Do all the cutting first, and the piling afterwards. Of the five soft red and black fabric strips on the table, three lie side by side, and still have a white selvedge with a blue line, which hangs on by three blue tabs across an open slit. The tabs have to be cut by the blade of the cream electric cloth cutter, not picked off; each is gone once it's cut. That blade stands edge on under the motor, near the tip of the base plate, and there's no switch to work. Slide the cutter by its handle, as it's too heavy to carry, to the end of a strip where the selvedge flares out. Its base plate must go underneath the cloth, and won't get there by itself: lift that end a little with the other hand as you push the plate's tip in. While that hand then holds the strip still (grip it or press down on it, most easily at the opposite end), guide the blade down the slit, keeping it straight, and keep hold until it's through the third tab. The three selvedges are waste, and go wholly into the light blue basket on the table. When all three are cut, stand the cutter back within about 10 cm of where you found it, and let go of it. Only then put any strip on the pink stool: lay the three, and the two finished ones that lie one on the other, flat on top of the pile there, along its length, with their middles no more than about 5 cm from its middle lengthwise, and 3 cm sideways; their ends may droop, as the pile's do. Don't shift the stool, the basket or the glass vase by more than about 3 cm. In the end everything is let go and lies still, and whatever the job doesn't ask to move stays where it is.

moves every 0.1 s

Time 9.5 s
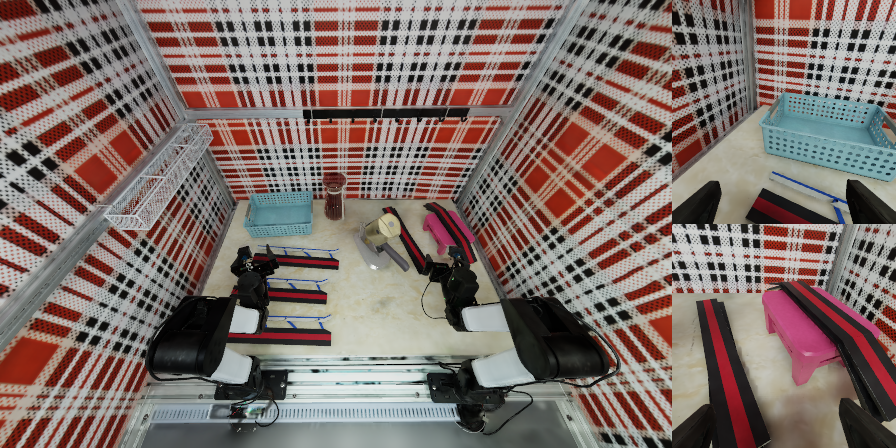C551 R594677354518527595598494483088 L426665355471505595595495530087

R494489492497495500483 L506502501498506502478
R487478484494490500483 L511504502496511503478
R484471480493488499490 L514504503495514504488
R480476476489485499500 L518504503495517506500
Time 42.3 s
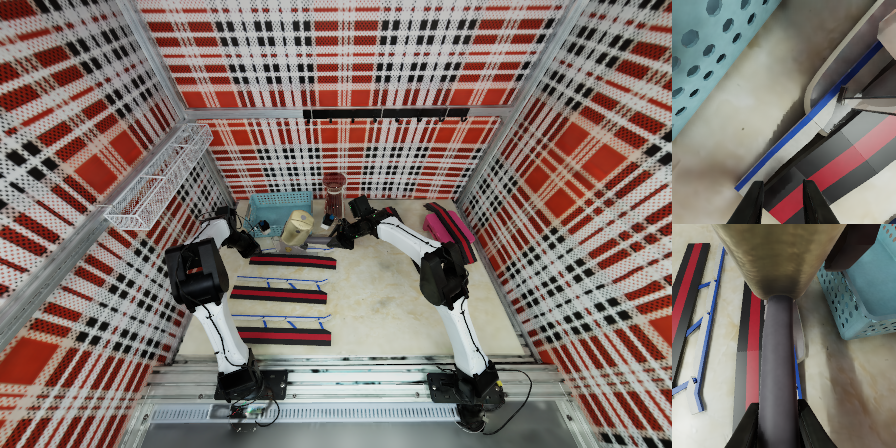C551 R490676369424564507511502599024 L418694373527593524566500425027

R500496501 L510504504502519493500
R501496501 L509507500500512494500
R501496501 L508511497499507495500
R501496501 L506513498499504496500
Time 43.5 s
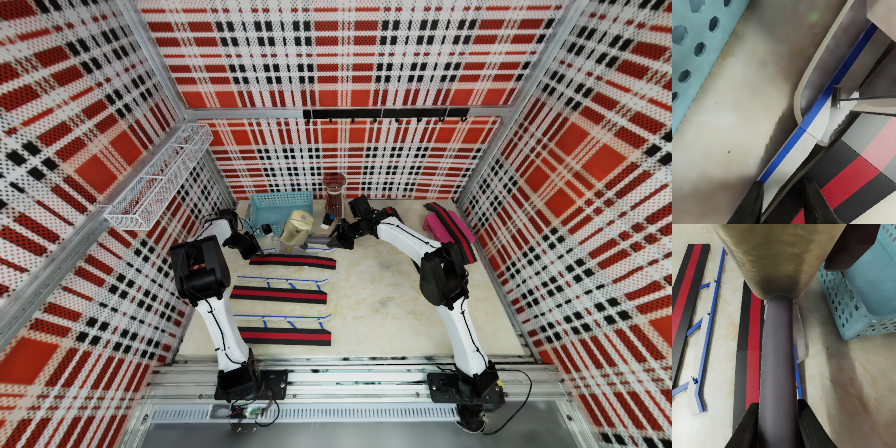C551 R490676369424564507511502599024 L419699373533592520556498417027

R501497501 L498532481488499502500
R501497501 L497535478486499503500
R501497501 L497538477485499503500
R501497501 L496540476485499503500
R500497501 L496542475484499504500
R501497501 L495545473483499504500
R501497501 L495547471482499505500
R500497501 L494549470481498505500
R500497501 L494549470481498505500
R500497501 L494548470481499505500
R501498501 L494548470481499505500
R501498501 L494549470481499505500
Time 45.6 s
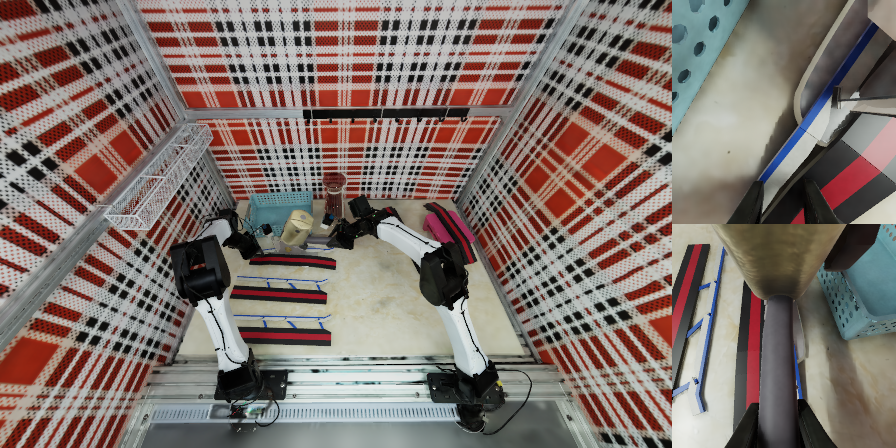C551 R489676369424564507511503599024 L419699373533592520556498417027

L495556464480499506500
L495556464480499506500
L494556464480499506500
L494556464480499506500
L494556464479499506500
L495556464479499506500
L495556464480499506500
L494556464480499506500
R515505502500501498490 L494556464480499506500
R529510503499503495490 L494556464479499506500
R542516504498505493490 L494556464479499506500
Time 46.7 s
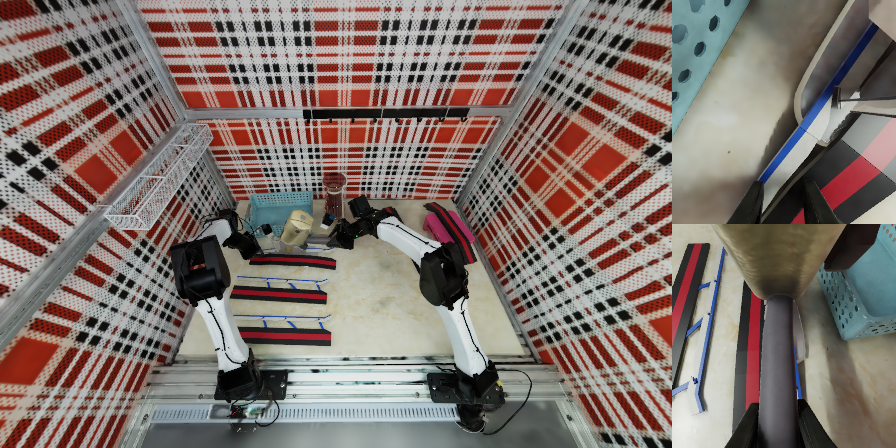C551 R490676369424564507510501599024 L419699373533592520556498417027

R540517502498505493490 L494556464480499506500
R552520500495506491490 L494556464480499506500
R563525500494507489490 L494556464480499506500
R569528499493507487490 L495556464479499506500
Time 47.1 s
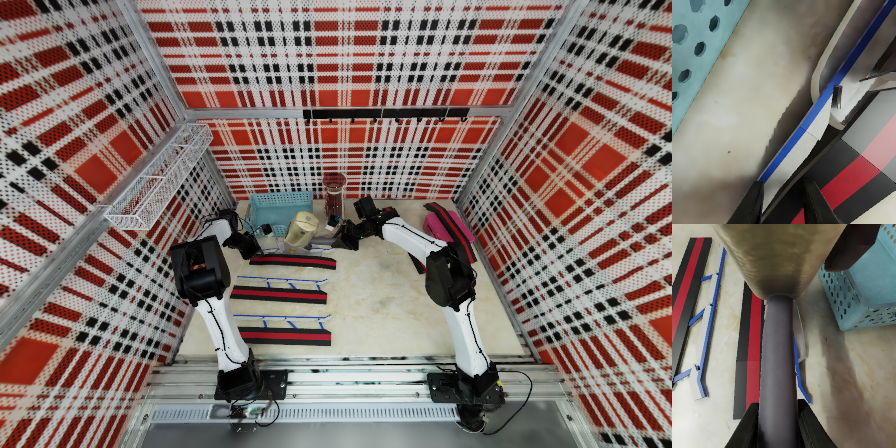C551 R495676368424564507510501599024 L419699373533592520556498417027

R575530494491507487490 L495556464479499506500
R578532489489506487490 L494556464480499506500
R566531488489506487490 L494556464480499506500
R559532486488505488490 L494556464480499506500
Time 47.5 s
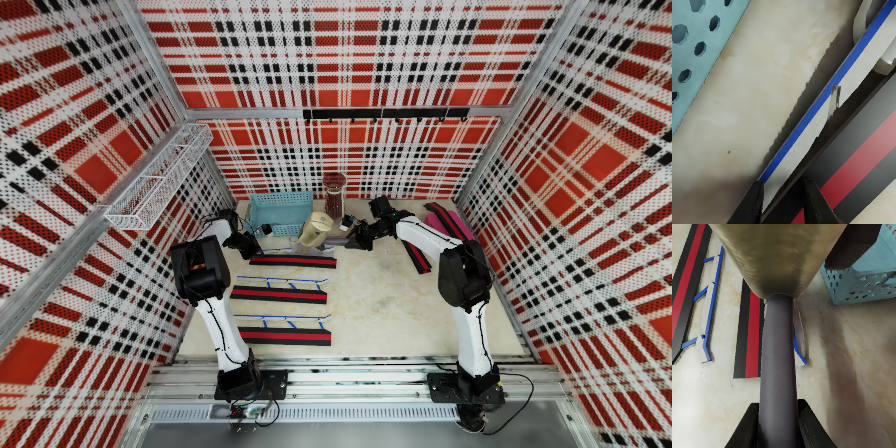C551 R507676368425565508511501599024 L419699373533592520556498417027

R560532482487504489490 L495556464479499506500
R566532476486504489490 L494556464479499506500
R561532477486504489490 L494556464480499506500
R559533476485504489490 L494556464480499506500
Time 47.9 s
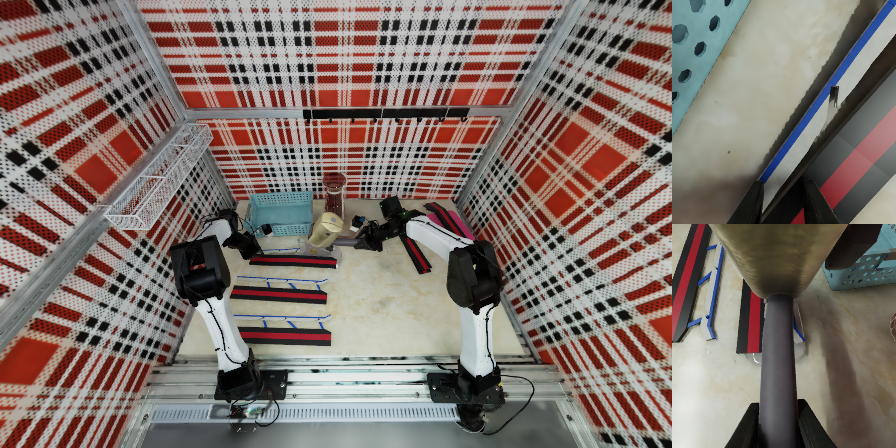C551 R516676367425566507511501599024 L419699373533592520556498417027

R561532473484503490490 L494556464480499506500
R566532468482503491490 L495556464479499506500
R559532469482503491490 L494556464479499506500
R556532468481503491490 L494556464479499506500
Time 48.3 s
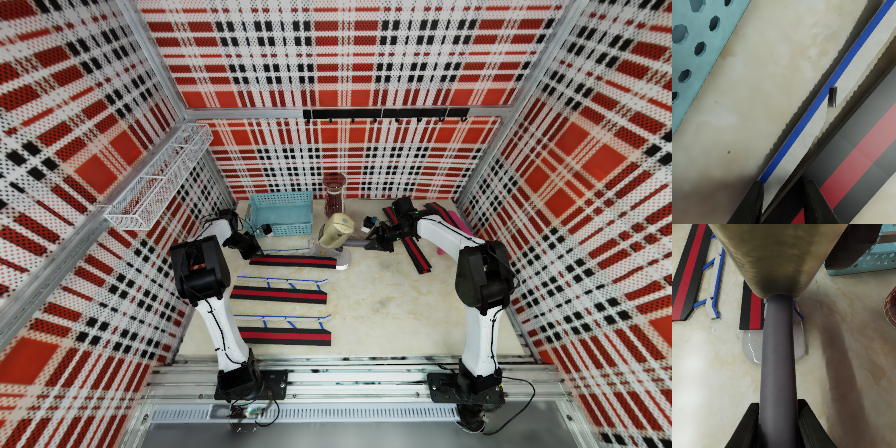C551 R526676366425566507510501599024 L419699373533592520556498417027

R557531464480502492490 L494556464480499506500
R562531459479502493490 L494556465480499506500
R555530459479502493490 L494556465480499506500
R551530459478502493490 L494556464480499506500
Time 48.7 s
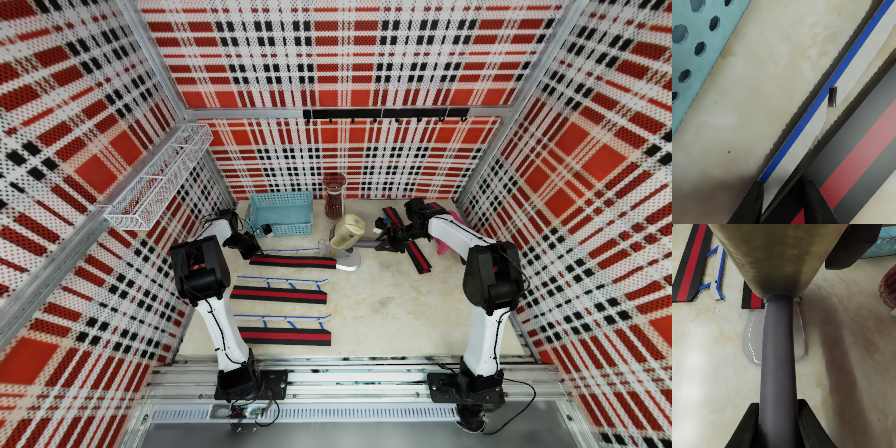C551 R536676365425566507510501599024 L419699373533592520556498417027

R552526460478501494490 L494556464480499506500
R557522460478501496490 L494556464479499506500
R554521460478501496490 L495556464479499506500
R557523459476501497490 L496543472484499504500
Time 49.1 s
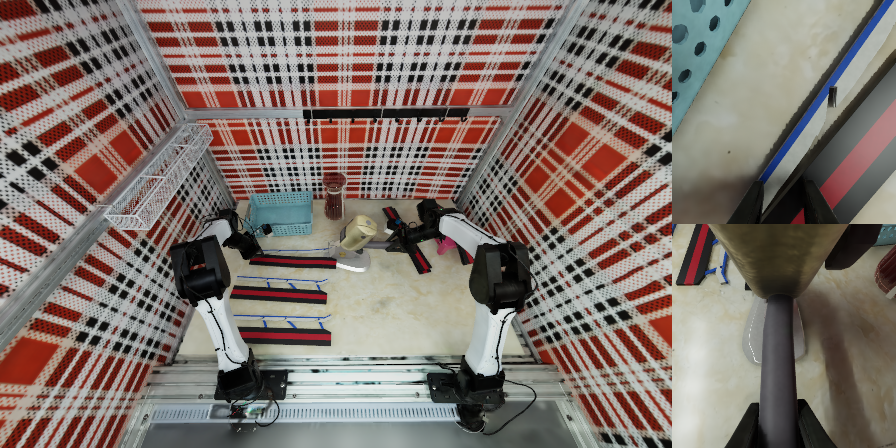C551 R546676363425566506509501600024 L419699373533592520556498417027

R557525459474501498490 L497530481489500503500
R547525459474501499490 L497528482490500503500
R546524459473501500490 L499516490494500502500
R544523459473501501490 L500504498498500500500
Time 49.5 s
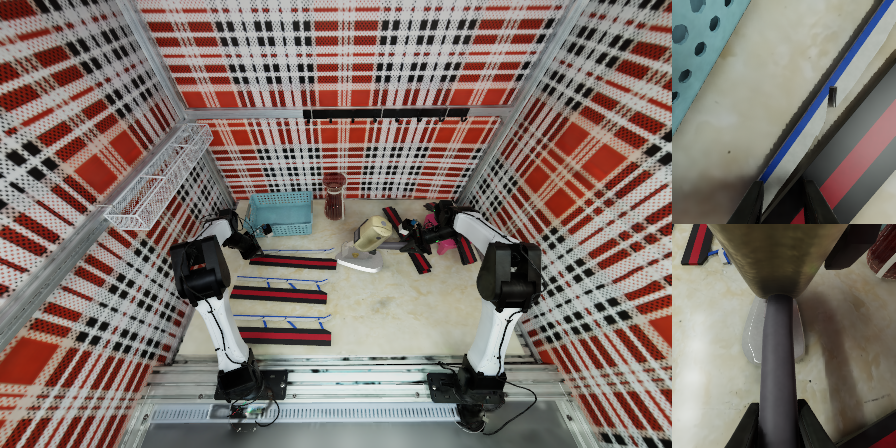C551 R558675362426567507509500600024 L419699373533592520556498417027

R535522460473500502490 L501501498499500500500
R534522458472500502490 L504488495499502499500
R534521457472500502490 L508474491499503499500
R534521457472500502490 L511464489499504498500
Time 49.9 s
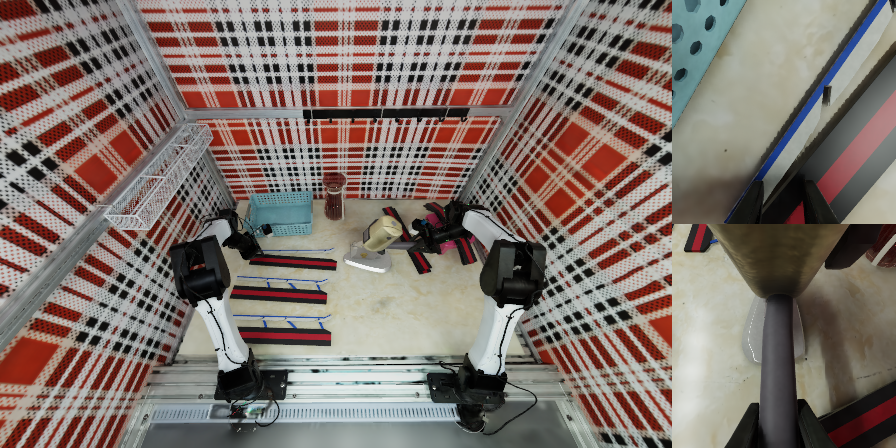C551 R566675363426567506509500600024 L420698372533592519556497417027

R529517447472499503490 L521466482501508496500
R523514437471499504490 L529473477503511494500
R517511428471498505490 L539484470503514492500
R510511429470498505490 L535493475502512492500
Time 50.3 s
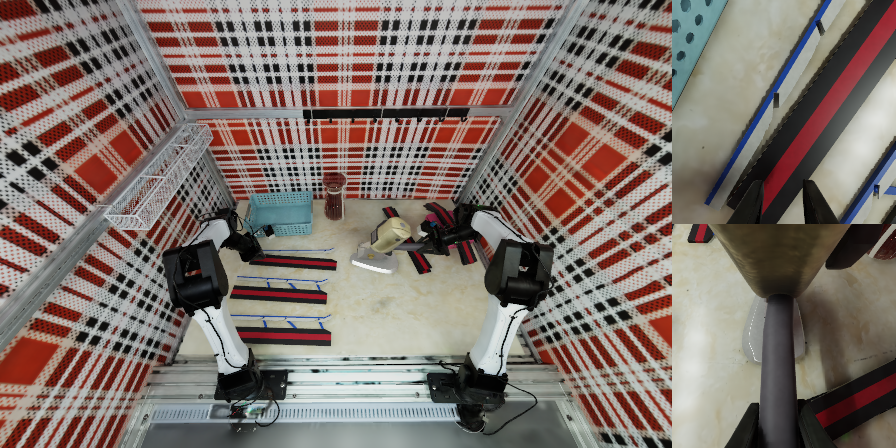C551 R573675360426567507509498600024 L426691364537591517549496413027

R502509418468498506490 L535495477503513491500
R499510424468497506490 L524494488503509493500
R496510428468497506490 L517492493503506495500
R491509421467496507490 L522491490504508494500
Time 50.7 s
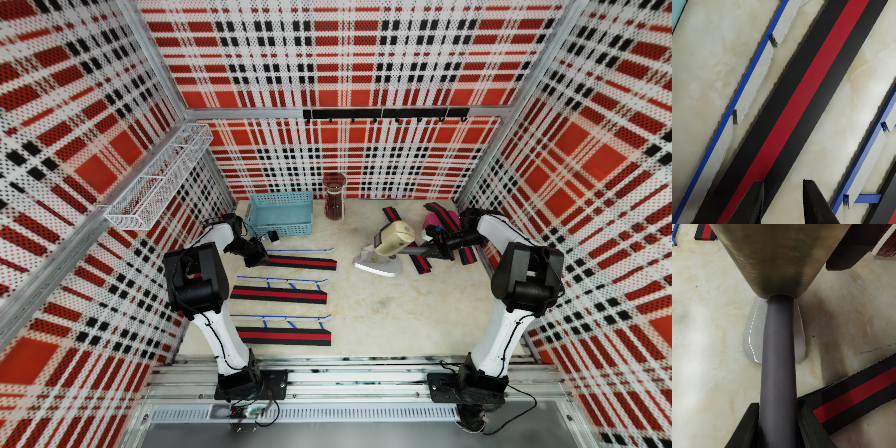C551 R575675357426567509510498599024 L431692360542589514542494410027

R491510423467497507490 L520492490504507494500
R491510425466497507490 L517492492503506495500
R487510418464496509490 L523492489504508493500
R487510421464496509490 L520493490504507494500
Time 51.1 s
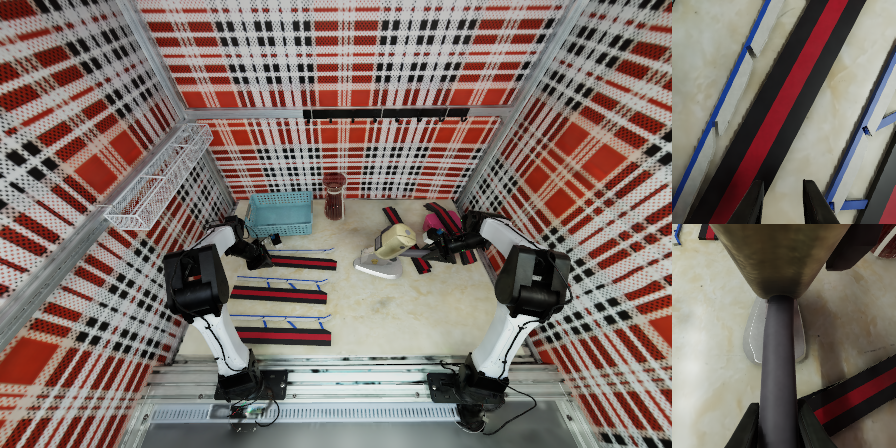C551 R575675353426567510510496599024 L435692356546588513538494408027

R487510422464496509490 L518493491503506495500
R487510427464496509490 L511491499503504496500
R487510428463497509490 L510492499503503496500
R487510429463497509490 L509492499503503496500
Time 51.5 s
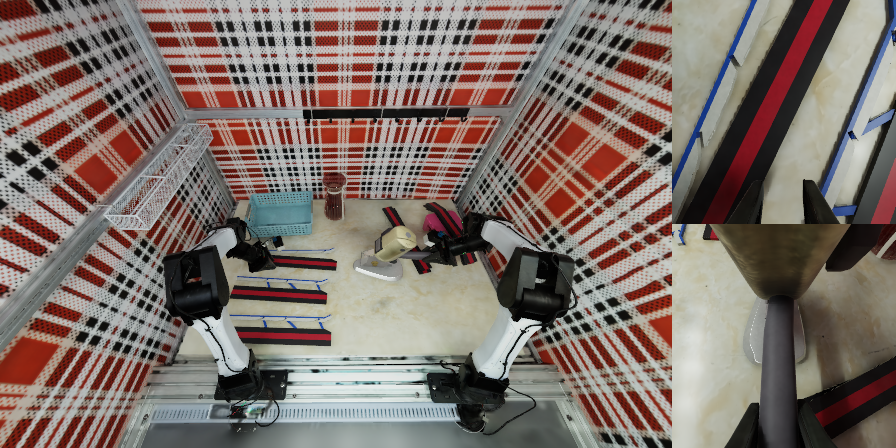C551 R575675351426567510510496599024 L437692355547587512535494406027

R487510429463497509490 L509493499502502497500
R486510418463496509490 L520493489503506494500
R486510418463496509490 L520493489503506495500
R486510419463496509490 L518493490502506495500
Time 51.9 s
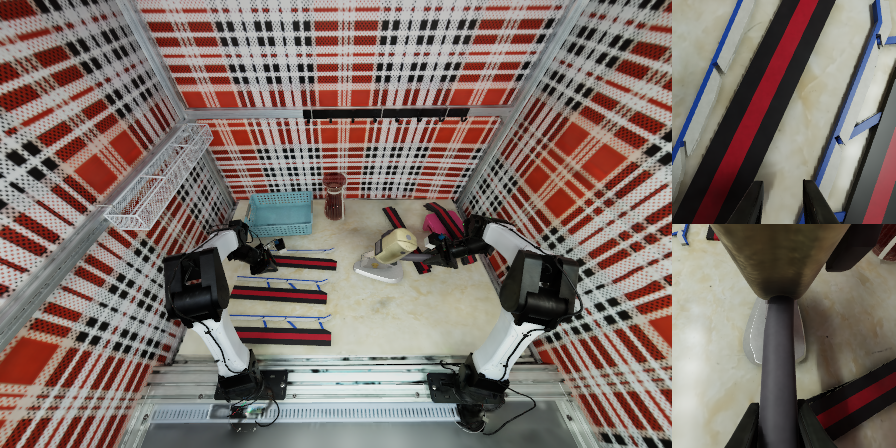C551 R575674349426567511510495599024 L440692352549586511532494405027

R487511426462496509490 L511491498503504496500
R487511429462496509490 L507493500502502496500
R487511429462497509490 L507493500502502496500
R487511429462497509490 L507493500502502497500
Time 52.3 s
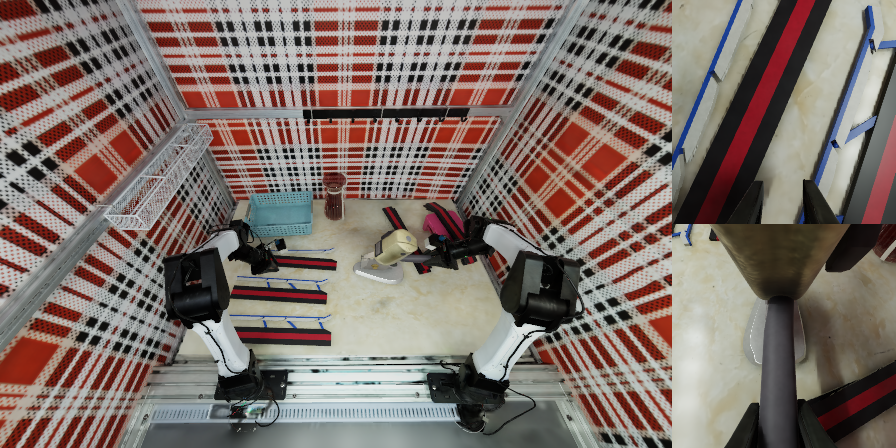C551 R575674348426566511510495599024 L441691352550586511530494405027

R486510418462496509490 L517494489502505495500
R486510419462496508490 L516495489501505496500
R486509422463496508490 L513498490501504497500
R486509429464495508490 L505499497
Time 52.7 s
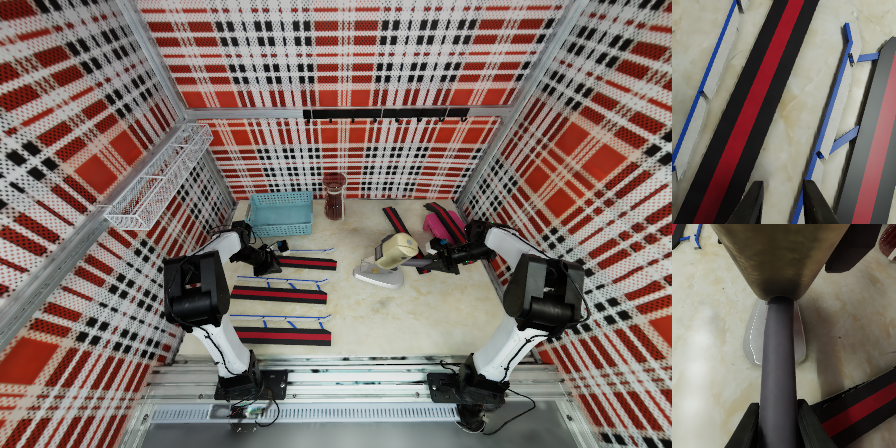C551 R574675344425565510510496599024 L444690350554584511526495404027

R486508421464496507490 L513502488500505496500
R486508421464496507490 L512501489500504497500
R486508423464495507490 L510501491500504497500
R487508428463495507490 L507499496501502498500
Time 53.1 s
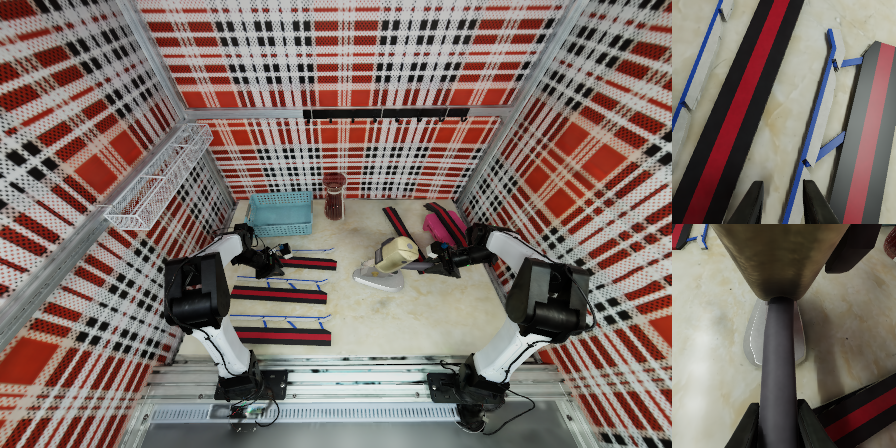C551 R574675341425565510509496599024 L447690347556582509523495403027

R481507422462496508490 L515500487501505496500
R481507422462497508490 L514501487501505497500
R482507424462497508490 L512500491500504498500
R483508430462496508490 L505499499
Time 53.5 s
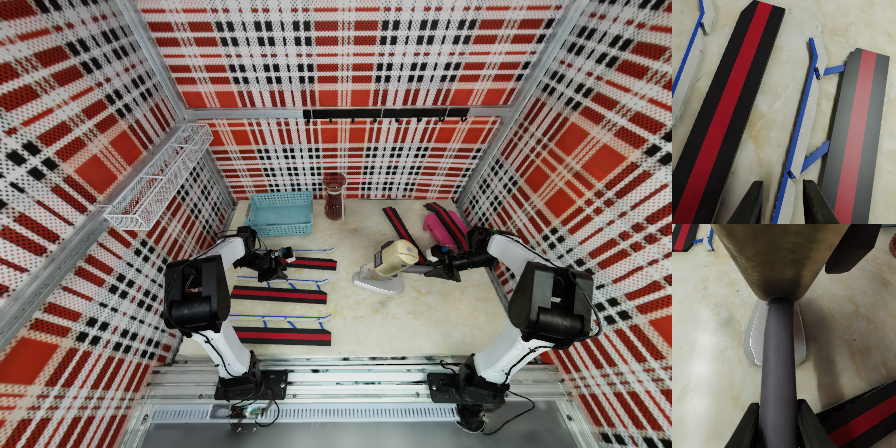C551 R573675337425565509509496599024 L451690344558581507519495402027

R478506424462497509490 L513500490501505497500
R478505424462497509490 L512500490501504497500
R479505426462497509490 L511501491501504497500
R474504421461497510490 L516500487501506496500
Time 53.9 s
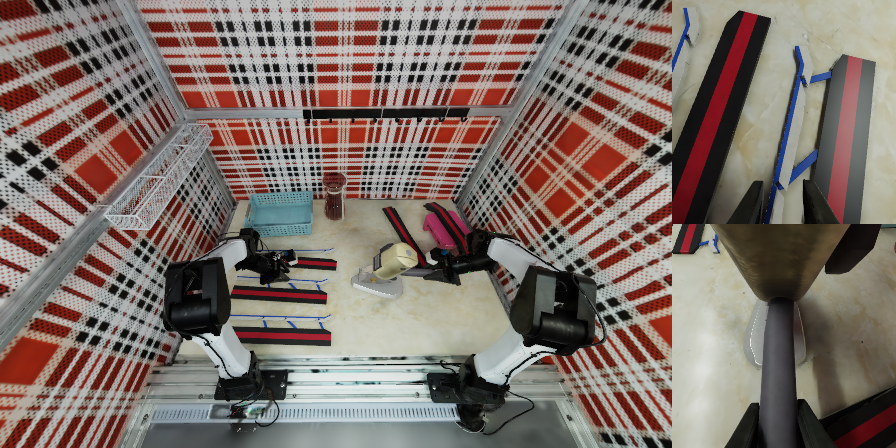C551 R571675334424565509510497600024 L453690342560580505515495401027

R476504425461497510490 L513501490501505497500
R478503427462497510490 L511501491500504497500
R479503432462497510490 L506500496
R473507434461499508490 L515500487501505496500
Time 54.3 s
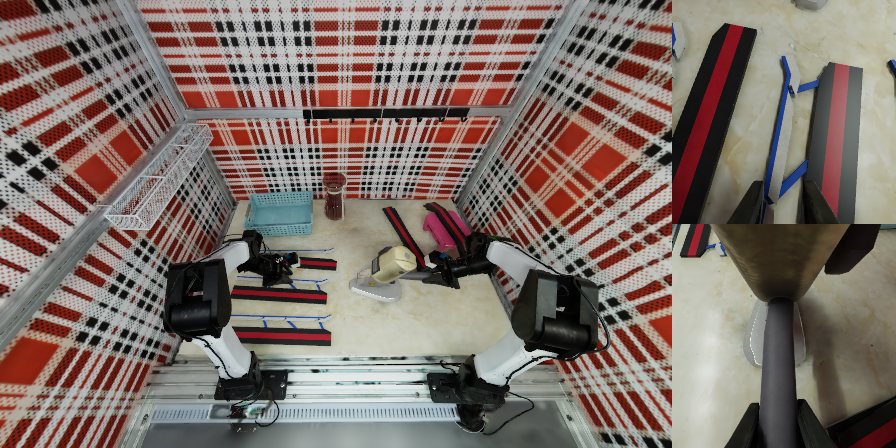C551 R570675332424564508509499600024 L457690339562578503510496401027

R466511434459500507490 L525501477501509494500
R468511435460500507490 L523501480501508495500
R466515437459501507490 L525500480502509494500
R475516440460503506490 L517500488502506495500
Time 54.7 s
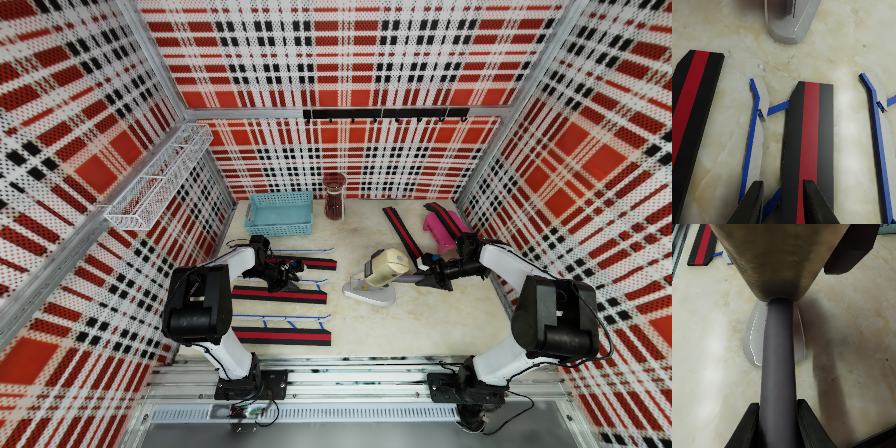C551 R563675329424564505508501600024 L464690332566575498501496400027

R474516447463504505490 L524505485502506495500
R471517454466504504490 L532508485501506495500
R469518459468504503490 L536511483501506495500
R475519460469504503490 L528508490501503496500
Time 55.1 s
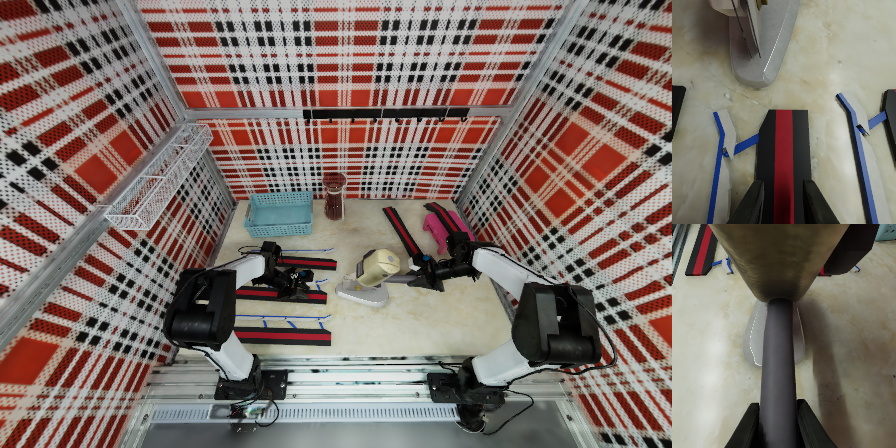C551 R556675329423564505508501600024 L473693325569572492491498400027

R486520459468504503490 L514503499
R494519458468505503490 L505500505
R497519458469505503490 L501499504
R497519458469504503490
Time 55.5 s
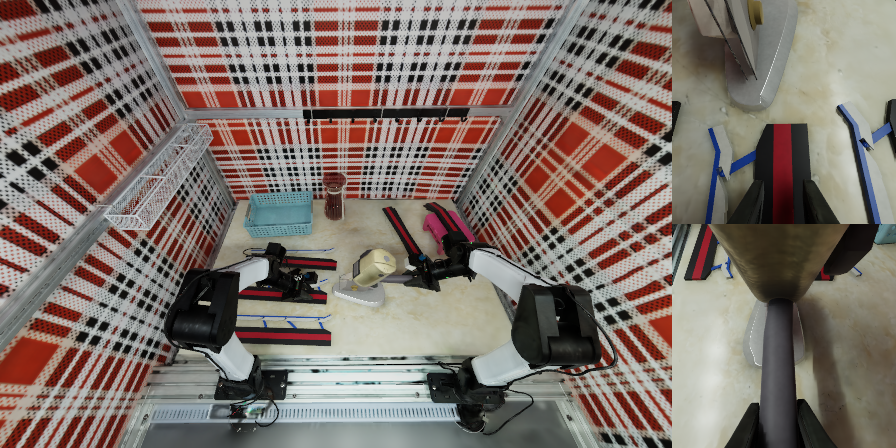C551 R554675329423564505508501600024 L476693326570572494491500400027

R499515466475504502490
R500511473480503502490
R501509479485502501490
R501509479485501501490
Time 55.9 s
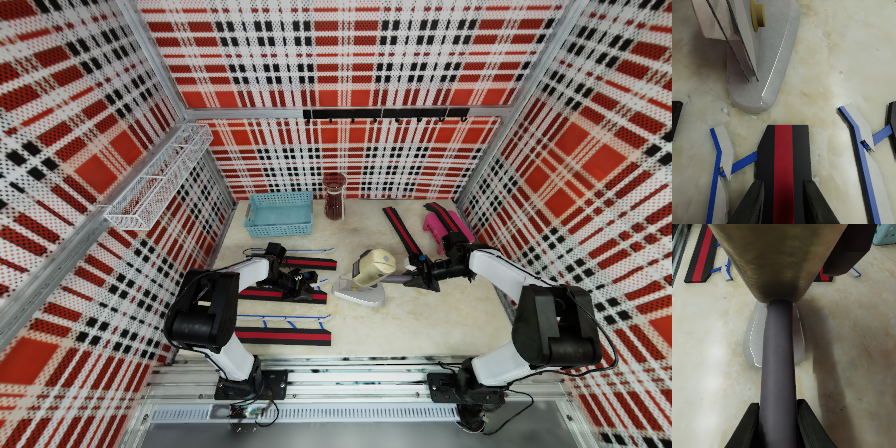C551 R554675329422563506509501600024 L476693326570571494492499400027

R502507483488501501490
R502505486490501500490
R503504489493501500490
R503502490494500500490
R504501493496500500490
R504500495498500500490
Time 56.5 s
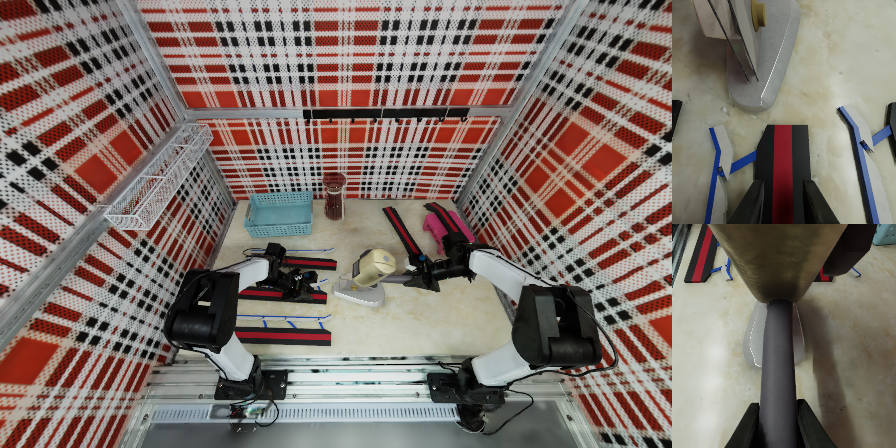C551 R554675329422563506508501600024 L476693326570571494492499400027

R504499497499500500490
R504499497
R504499497
R504499497
R504499497
R504499497
R503499496
R502499496
R502499496
R502499497 L500501500500500500538
R502499497 L500501500500500500538
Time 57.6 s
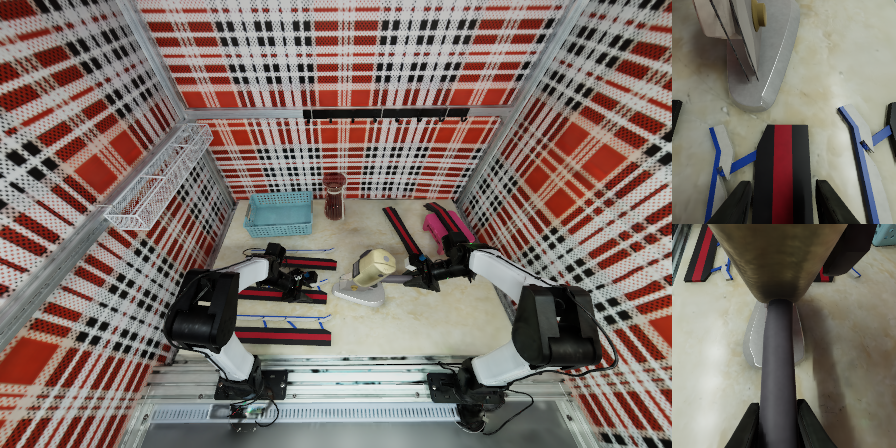C551 R554675329422563506508501600024 L476693326570571494492499400054

R502499497 L500501500500500500520
R502499497
R501499498
R500499498
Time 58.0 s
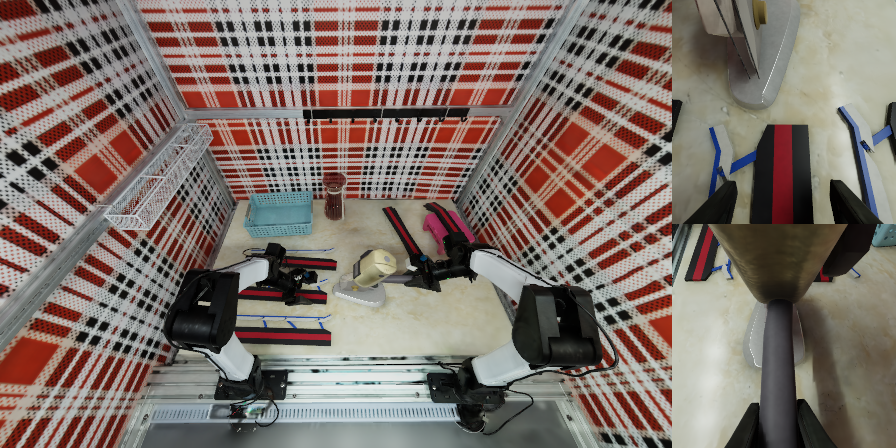C551 R554675329422563506508500600024 L476693326570571494492499400064

R500499498
R500499498
R500499498 L498506500
L497510500
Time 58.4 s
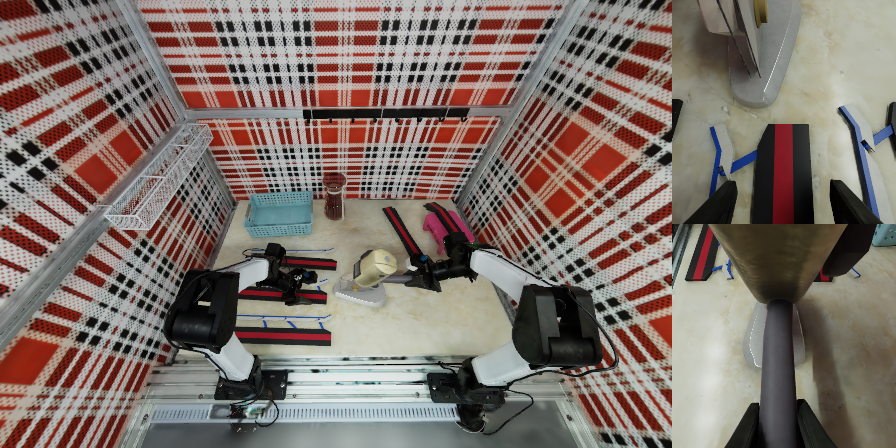C551 R554675329422563506508500600024 L476694326570571494493499400064

R499500498 L496511500
R499500498 L498512500
L499512500
L500512500
